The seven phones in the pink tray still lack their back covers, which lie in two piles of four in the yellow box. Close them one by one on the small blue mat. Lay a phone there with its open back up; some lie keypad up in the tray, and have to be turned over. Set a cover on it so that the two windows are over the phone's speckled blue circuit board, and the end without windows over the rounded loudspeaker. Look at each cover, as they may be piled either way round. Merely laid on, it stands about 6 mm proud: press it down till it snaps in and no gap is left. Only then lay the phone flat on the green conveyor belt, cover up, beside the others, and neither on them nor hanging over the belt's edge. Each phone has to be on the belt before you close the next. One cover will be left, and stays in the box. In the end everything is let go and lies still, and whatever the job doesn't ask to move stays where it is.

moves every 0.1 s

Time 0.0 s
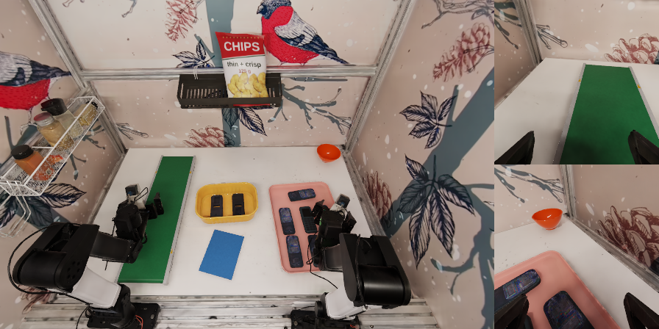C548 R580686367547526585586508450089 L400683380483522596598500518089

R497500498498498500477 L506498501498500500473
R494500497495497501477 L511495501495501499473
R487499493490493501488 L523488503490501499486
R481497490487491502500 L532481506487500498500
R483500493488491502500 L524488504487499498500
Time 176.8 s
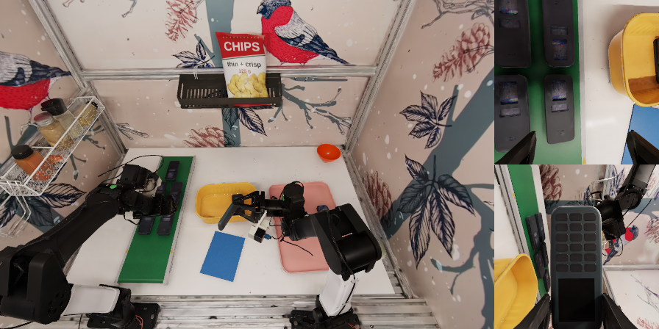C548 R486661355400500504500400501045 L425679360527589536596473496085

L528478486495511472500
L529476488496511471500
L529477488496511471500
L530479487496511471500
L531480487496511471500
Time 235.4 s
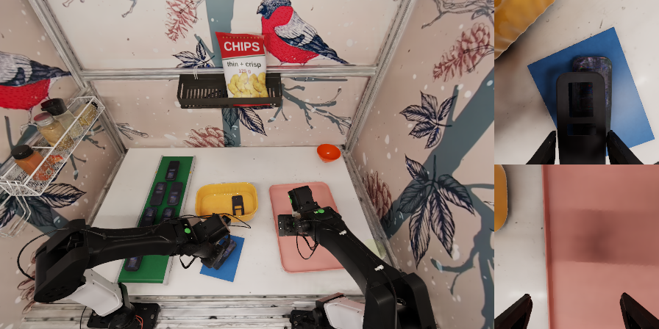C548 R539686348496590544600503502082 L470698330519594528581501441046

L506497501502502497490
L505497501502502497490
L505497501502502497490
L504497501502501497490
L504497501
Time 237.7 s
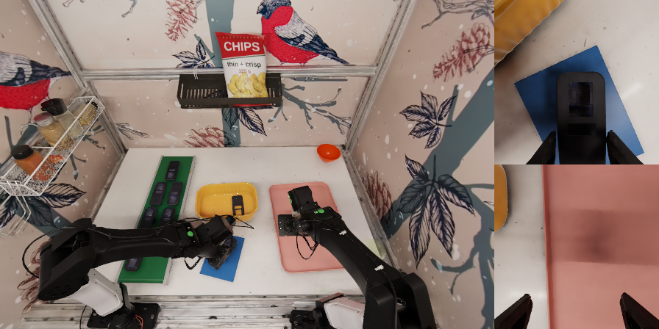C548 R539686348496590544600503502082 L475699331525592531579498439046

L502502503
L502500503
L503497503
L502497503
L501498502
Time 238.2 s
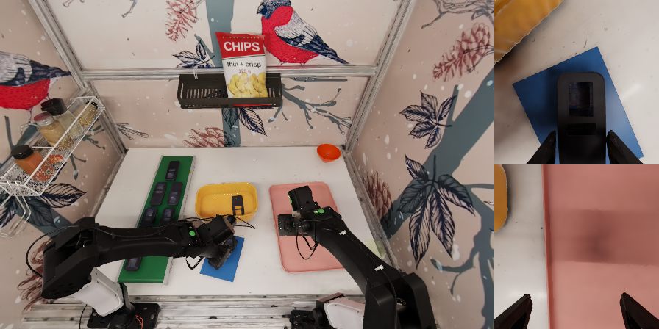C548 R539686348496590544600503502082 L476699332525592531580498440046

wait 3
L499502500
L498505500500500501490
L498507499499500502490
L497509499499500503490
L496510498498500503490
L496509498498500503490
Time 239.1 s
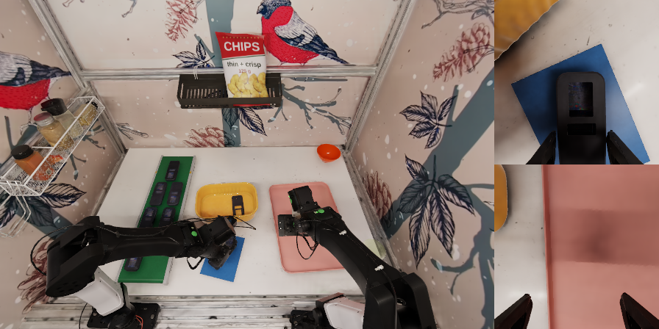C548 R539686348496590544600503502082 L475701332523592530580500440046

L497509498498501503490
L497510497498501503490
L496511496498501503490
L494513495497501504490
L491517493496501505490
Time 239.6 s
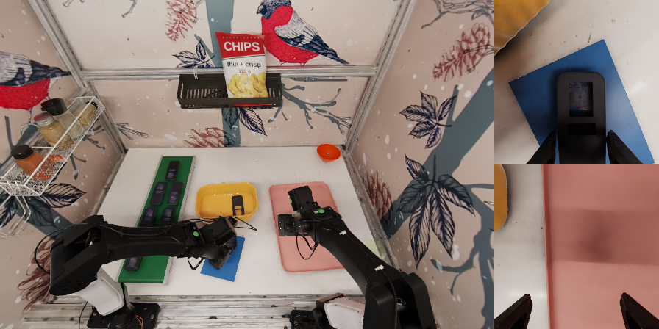C548 R539686348496590544600503502082 L475703332522593530580500440046

L488521491495501506490
L485526488494501507490
L482530486493501509490
L482530486493501509490
L481529486493501509490
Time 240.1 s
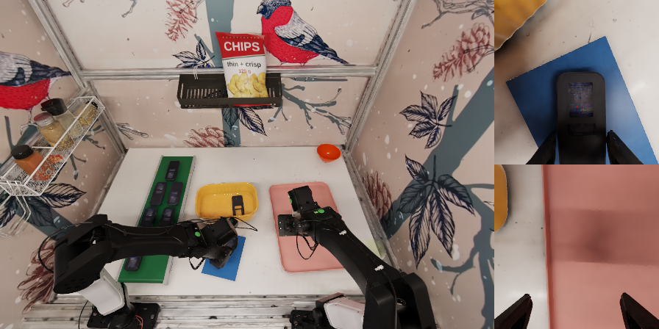C548 R539686348496590544600503502082 L476704332521593530580501440046

L485518489495501506490
L490511491496501504490
L492506493497501503490
L495502495498501502490
L495502495
L495502495
L494502495
L494502495
L494502495
L494502495
L495502495
L495502495
L496502496
L496502496
L496502496
L496502497
L496502497
L497502498
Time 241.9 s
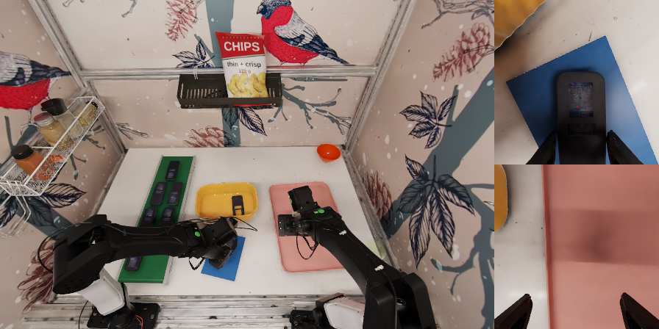C548 R539686348496590544600503502082 L475704332521593529580501440046

L498502498
L498502498
L498502498
L498502499
L498502499
L498502499
L499502498
L499502499
L499502499
L499502500
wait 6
L501495500501500498490
L502490501502500496490
L504482502503500494490
L506474505505500492490
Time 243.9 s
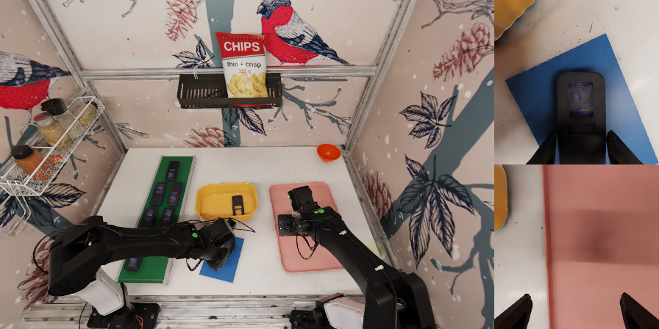C548 R539686348496590544600503502082 L473704330521594528579500439046

L502466508505499492490
L498459513506499492490
L492454517506499493490
L486453519505499495490
L490458517505499495490
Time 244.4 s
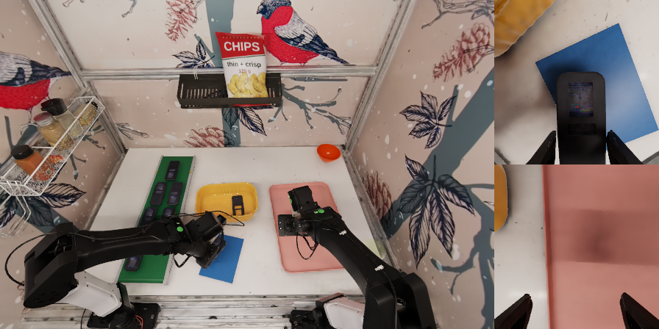C548 R539686348496590544600503502082 L465696330519595526580500440046

L497461516506500495490
L506468515507500493490
L512473516507500493490
L515475517507499491490
L517475518508498491490
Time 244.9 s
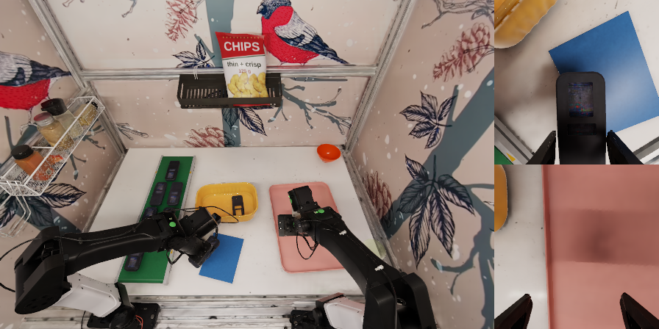C548 R539686348496590544600503502082 L460693329516596523579502438046

L519475519509498490490
L519475519509498490490
L517478517508498491490
L512484513507498493490
L506492509504498496490
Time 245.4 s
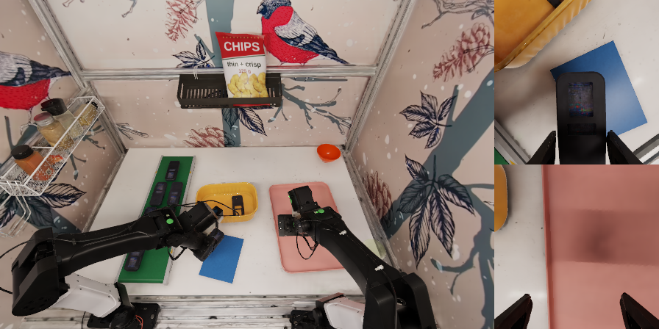C548 R539686348496590544600503502082 L465687333524593529579499439046

L502497505
L500500503
hold
hold
hold
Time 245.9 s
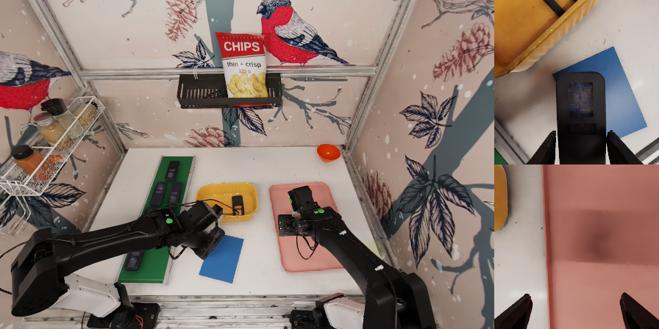C548 R539686348496590544600503502082 L465687334524592531580499440046

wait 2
L493500498500498501490
L486499498500495501490
L471497496499490501490
L458497492498485502490
L458502490497486504490
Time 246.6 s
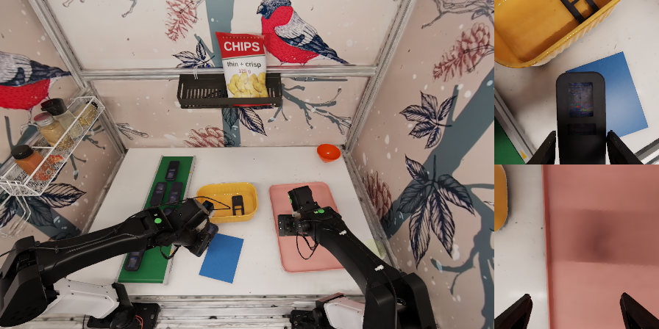C548 R539686348496590544600503502082 L459683335524590535586497448046

L455506487496486505490
L452509487496484505490
L449510486496483505490
L448509486496482504490
L448510486496482503490
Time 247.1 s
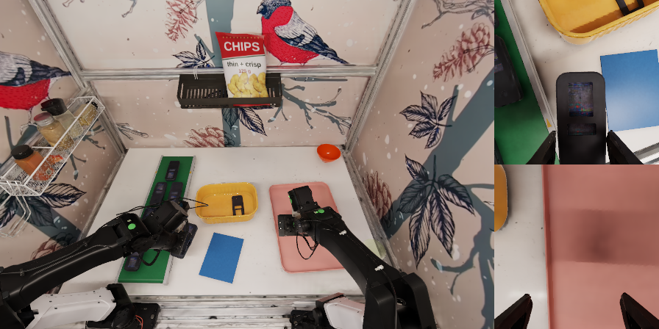C548 R539686348496590544600503502082 L443681333517590540595496468046

L449512486496483504490
L449515485497484504490
L450517485497484503490
L453518485497485503490
L464525487496489503490
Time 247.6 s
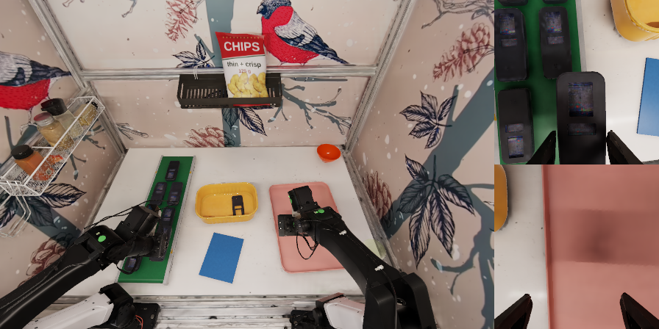C548 R539686348496590544600503502082 L425682331508589545600495493046

L477530488495494503490
L485533490495497503490
L492527493496500502490
L497522497497501502490
L500519498497503502490
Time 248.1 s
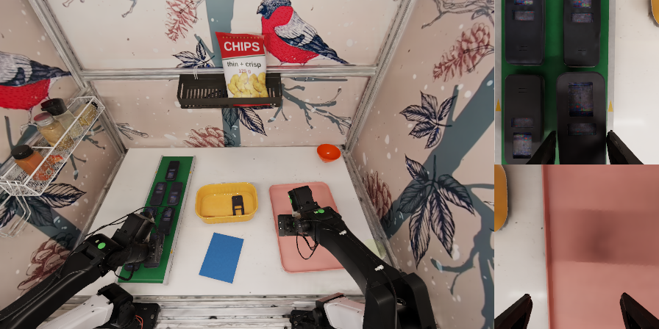C548 R539686348496590544600503502082 L420690329503590543600496500046

L501518498496503502490
L500517496496503502490
L500518495495503503490
L500519494494503503490
L500519494493503503490
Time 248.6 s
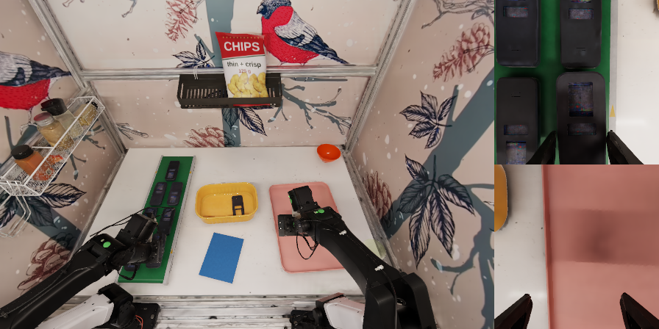C548 R539686348496590544600503502082 L420693330502591541600498500046

L499518494493502503490
L499514494495503502490
L499512493496503502490
L499511493496503502490
L499511492496503502490
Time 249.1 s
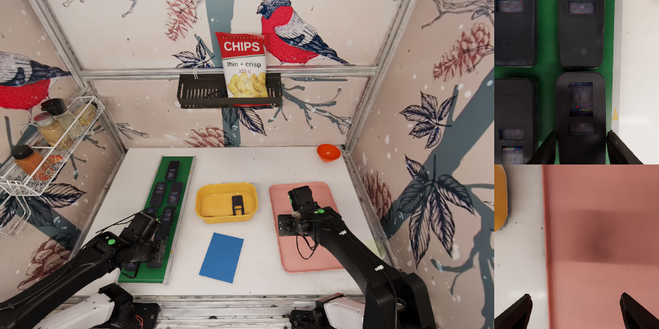C548 R539686348496590544600503502082 L420695331501592540600499500046

L499511492496503502490
L499511492496502502490
L499509493496502502490
L500505496497502501490
L500502497
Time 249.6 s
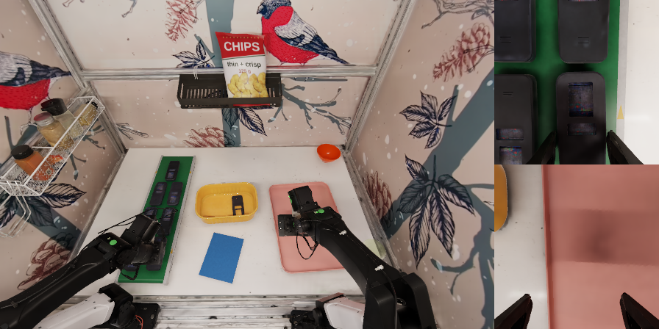C548 R539686348496590544600503502082 L420697329500593537600500499046

L500501497
L500501498
L500501498
L500501498
hold
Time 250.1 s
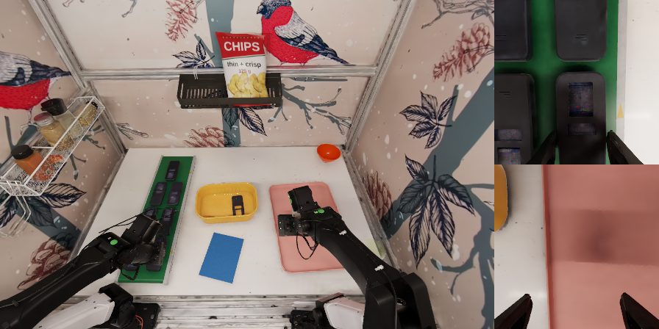C548 R539686348496590544600503502082 L420698329500593536600500498046

hold
L499500499500499500517
L499500499500499500517
L499500499500499500512
hold
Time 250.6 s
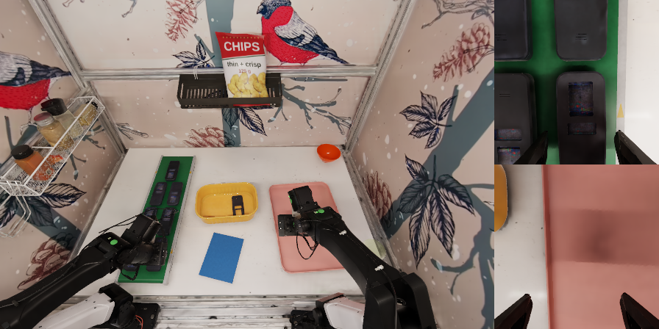C548 R539686348496590544600503502082 L420698329500593536600500498061

L500496500502500499500
L501492502505499497500
L503484505509500495500
L504479507512500493500
L503470505510500494500
